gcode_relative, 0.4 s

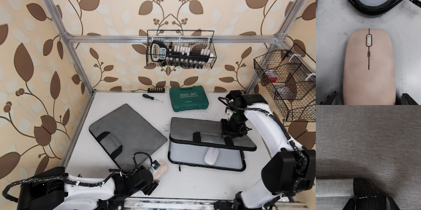R 281 -273 177, -1 1 -100, -12 -99 -1, 36. L 137 82 20, 47 -45 -76, -71 -70 -3, 72. Camera -100 30 853, 64 4 -76, 3 -100 -2

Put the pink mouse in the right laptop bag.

T1 G91 G1 X0.0 Y0.0 Z0.0 A0.0 B0.0 C0.0 S0.0
T2 G91 G1 X1.4 Y-1.4 Z-1.4 A0.0 B0.4 C-0.2 S72.0
